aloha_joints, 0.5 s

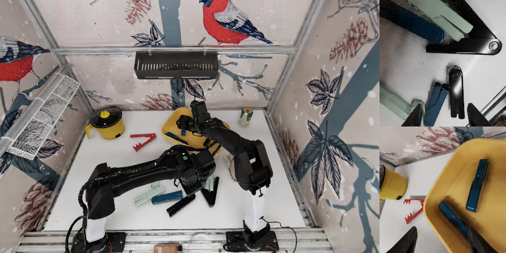R joints 26 115 91 -17 -12 33, 491 -27 158, 58 52 -62, 17 -83 -54, 59. L joints -65 113 100 -69 -5 -3, 188 -58 118, 14 -7 -99, -87 -49 -9, 51. Camera -128 -54 869, 65 -1 -76, -1 -100 0
[-1.130, 1.975, 1.738, -1.203, -0.088, -0.056, 0.56, 0.449, 2.003, 1.596, -0.293, -0.202, 0.570, 0.65]

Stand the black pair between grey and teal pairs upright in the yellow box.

[-1.131, 2.084, 1.803, -1.278, -0.020, -0.136, 0.55, 0.413, 1.938, 1.553, -0.191, -0.389, 0.608, 0.66]
